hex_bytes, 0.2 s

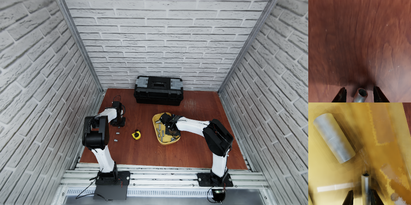R 146 866 412, 11 96 26, 99 -8 -12, 22. L -263 872 476, -9 98 15, 100 9 -1, 37. Camera 891, 1 78 63, 100 -1 0

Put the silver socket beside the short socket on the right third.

8068017FD800800800C628088088068008008009A6
